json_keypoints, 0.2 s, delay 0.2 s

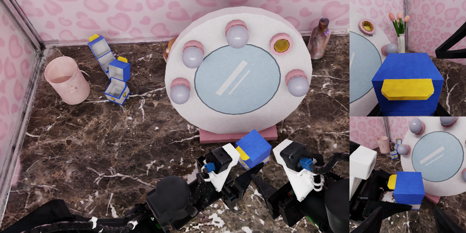R 240 -73 221, 71 59 -38, 64 -77 2, 72. L 277 -34 173, 64 -77 -3, -77 -64 0, 46. Camera 4 1 856, 47 15 -87, 7 -99 -13
{"right": {"points": [154.5, -144.3, 266.2, 210.8, -38.3, 220.2, 269.8, -108.6, 222.1]}, "left": {"points": [200.0, 58.2, 176.9, 251.3, -55.2, 173.3, 302.1, -12.9, 173.3]}}

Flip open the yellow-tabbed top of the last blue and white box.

{"right": {"points": [153.9, -144.9, 272.9, 211.4, -38.3, 230.0, 270.2, -108.5, 232.0]}, "left": {"points": [199.8, 58.7, 179.0, 251.7, -54.1, 175.5, 300.9, -13.3, 175.6]}}
